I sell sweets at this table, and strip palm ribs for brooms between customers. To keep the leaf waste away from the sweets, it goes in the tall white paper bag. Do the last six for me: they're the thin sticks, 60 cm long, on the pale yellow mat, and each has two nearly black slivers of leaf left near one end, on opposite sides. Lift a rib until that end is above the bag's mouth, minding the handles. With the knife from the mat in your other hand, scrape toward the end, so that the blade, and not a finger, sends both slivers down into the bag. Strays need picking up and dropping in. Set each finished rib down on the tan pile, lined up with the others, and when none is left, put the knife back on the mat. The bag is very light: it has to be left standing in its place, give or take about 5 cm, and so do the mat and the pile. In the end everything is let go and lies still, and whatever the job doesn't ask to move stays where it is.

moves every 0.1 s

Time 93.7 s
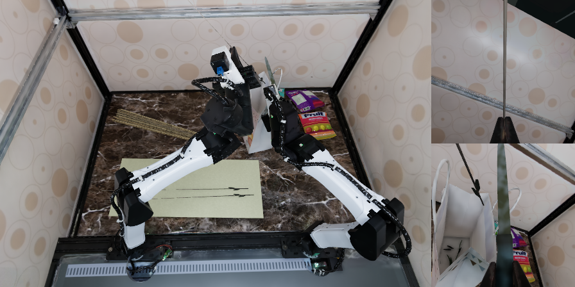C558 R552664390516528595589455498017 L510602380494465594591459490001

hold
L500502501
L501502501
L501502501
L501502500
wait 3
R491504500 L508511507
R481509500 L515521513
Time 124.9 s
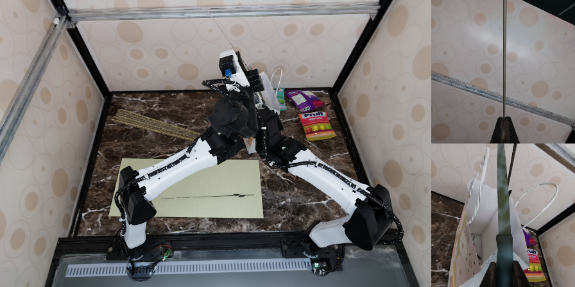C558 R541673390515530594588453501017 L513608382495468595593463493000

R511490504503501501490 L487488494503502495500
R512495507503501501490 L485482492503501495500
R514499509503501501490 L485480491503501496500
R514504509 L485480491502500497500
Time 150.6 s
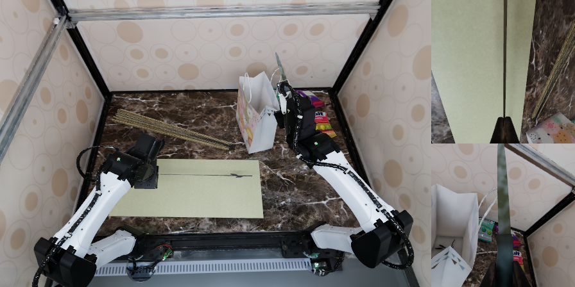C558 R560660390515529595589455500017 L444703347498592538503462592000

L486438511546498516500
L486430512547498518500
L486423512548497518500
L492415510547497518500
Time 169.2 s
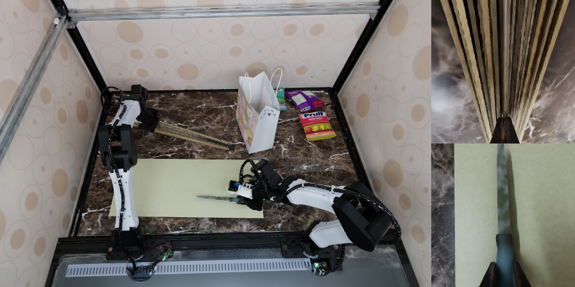C558 R519741334439579508515502599017 L434743426525594524532469590000

L500498501
L500498501
L500497501
L500498501
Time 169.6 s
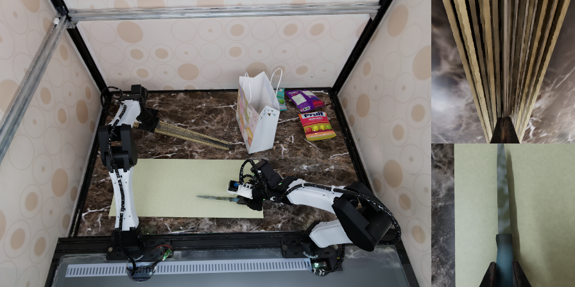C558 R519741334439579508515502599017 L434743426524594524532469590000

L501498501
L500498501
L500498501
L500498502
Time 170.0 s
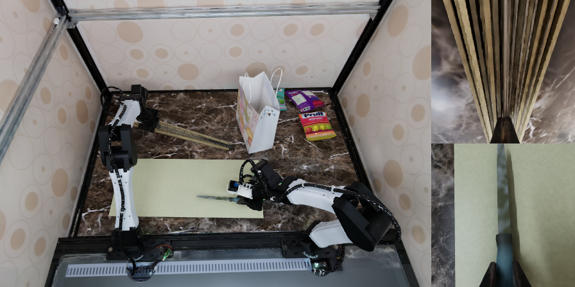C558 R519741334439579508515502599017 L433743426524594524532469590000

L500498501
hold
hold
hold
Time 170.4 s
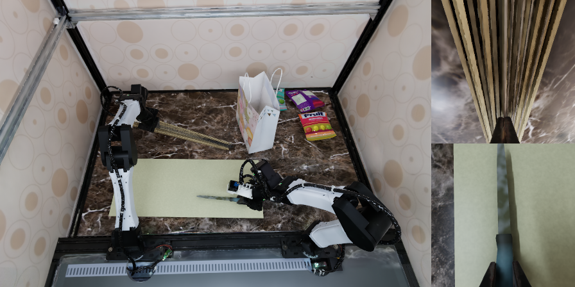C558 R519741335439579508516502599017 L433742426524594524532469590000

hold
R500504501 L501500500500500499514
R500509500 L501500500500500499510
R499511501 L501493500500500500507
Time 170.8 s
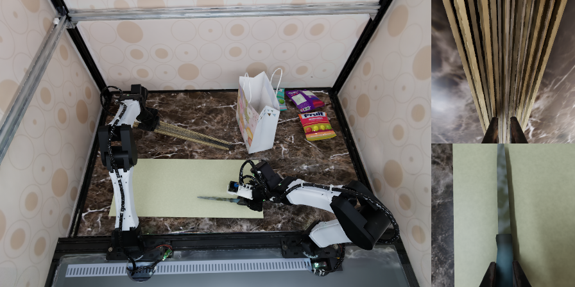C558 R519742334440580507516503599017 L433743426524594524532469590012

R498510502 L501487499
R496503504502500502490 L500470494502502502506
R496499505503500502490 L499456489504504504506
R497498504502500502524 L496445475509512513511
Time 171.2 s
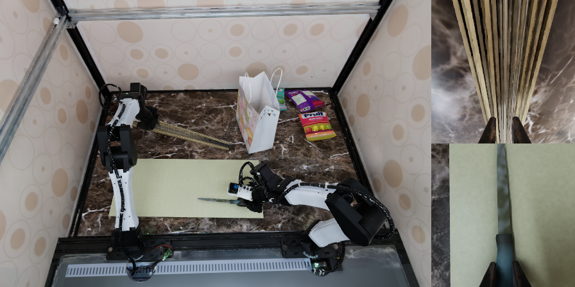C558 R520745334440580507516503599017 L433740425522594524533470589016

R497498503502500502524 L493438462514519520508
R498492503502500501521 L492447451517525526513
R498486503 L492457453521528529510
R505470508502505501500 L490468455524529531514
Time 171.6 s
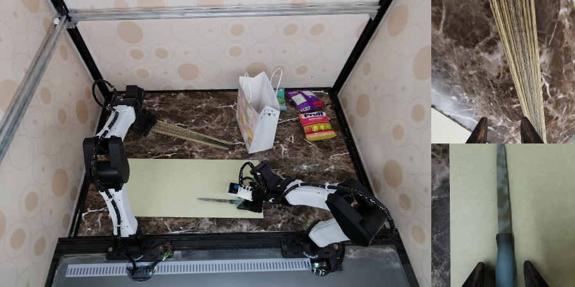C558 R520744334440580507516503599041 L431723406508594533560469574034

R510454515502510501500 L488472458526529532509
R529449529504524501500 L487469462529530533513
R549455537502537499500 L488464467531530533509
R567471536500547497506 L489463469532529534505
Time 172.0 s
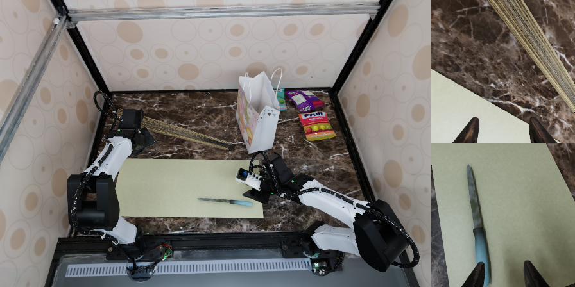C558 R528730343442577526538497593042 L428718386495585553586477546049

R572479534499550497506 L490464469532528534500
R573483535500551498506 L491468472530526532500
R574486536501552499500 L492470475527523529500
R574488536502552499500 L495472483524519525500
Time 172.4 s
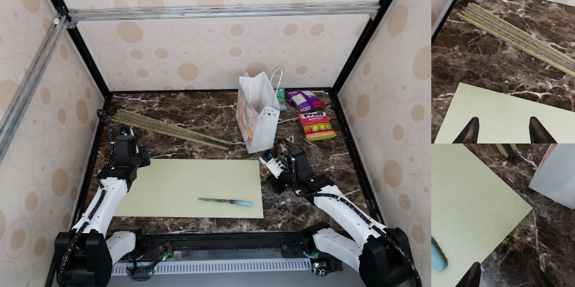C558 R550725354464578552578494562049 L426711373490567574598494518049

R573485536504552500500 L496476487520516522500
R568482535506549500500 L498481493516511517500
R563478535508546500500 L498485497513508512500
R553476534509539500500 L499489502509505508500
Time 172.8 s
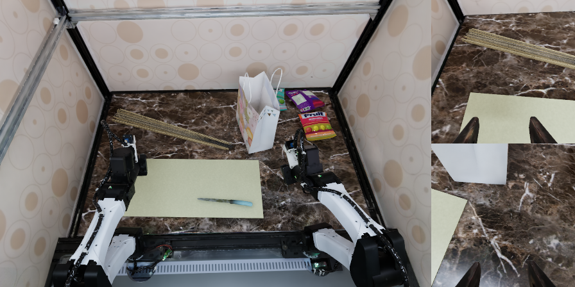C558 R569725362493579561597492521049 L426708368491556582600508506049

R546475532511534500500 L499490505507503505500
R535477526511526500500 L500491506506502502500
R527478522510520501500 L500492506506501501500
R518479517509513501500 L500492506506501501500
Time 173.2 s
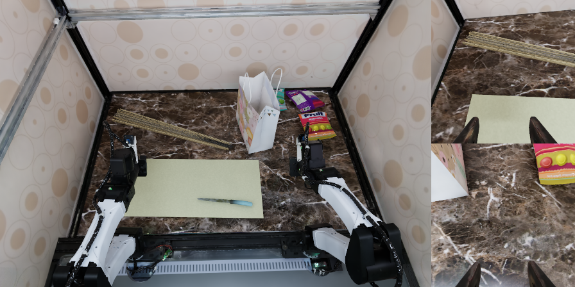C558 R579723366508577563600491498049 L426708368491555583599511504049

R512480515508509501500 L500492505506500500500
R508481513508506500500 L500493505505500500500
R506482512507505500500 L500494503504500500500
R506482512507505500500 L500495502
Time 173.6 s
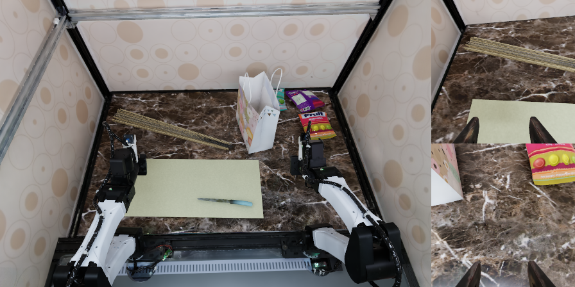C558 R580723367510577564599491495049 L426706369491552585599511504049

R505482512507504500500 L500498501
R505485510506503500500
R504491507504502500500
R502496503
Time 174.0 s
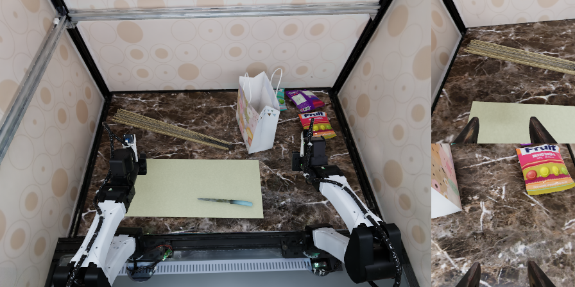C558 R581719370512573567599492491049 L426705370491550586599511504049

R500498501
hold
hold
hold
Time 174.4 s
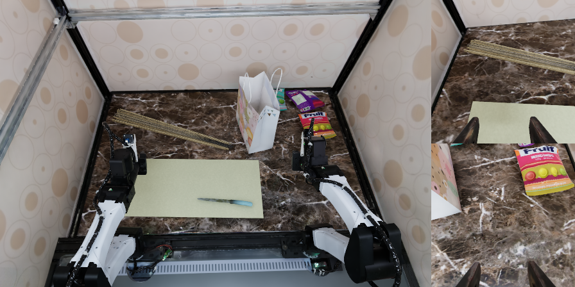C558 R581719370512573568599492491049 L426706370491550586599511504049

hold
hold
hold
hold
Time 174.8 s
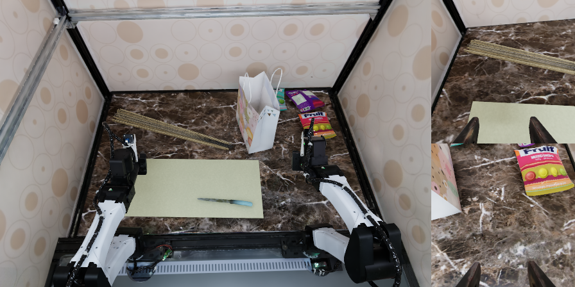C558 R581719370512573568599492491049 L426706370491550586599511504049

hold
hold
hold
hold
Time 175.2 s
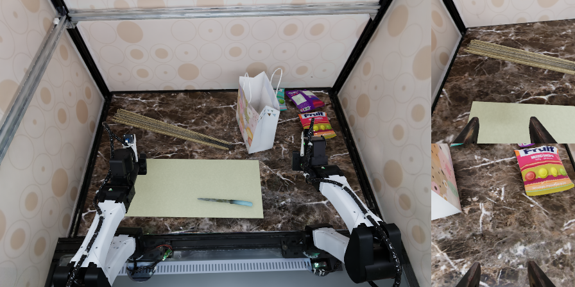C558 R581719370512573568599492491049 L426706370491550586599511504049

done
